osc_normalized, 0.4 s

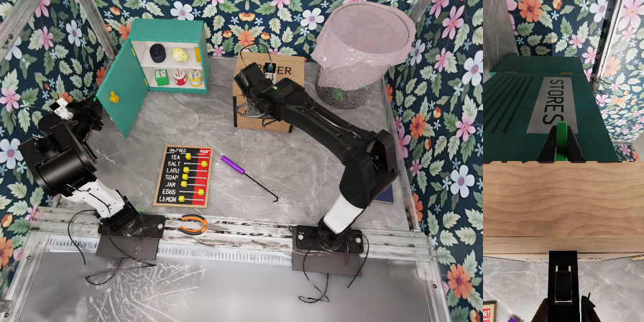R 338 -85 202, 61 -3 -79, -5 -100 0, 26. L 344 437 194, 98 -20 0, 0 0 100, 8. Camera -197 -49 878, 46 3 -89, 7 -100 0

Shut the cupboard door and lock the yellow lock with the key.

[0.004, -0.001, -0.002, 0.010, -0.004, -0.005, 0.52, 0.000, 0.000, 0.000, 0.000, 0.000, 0.000, 0.91]
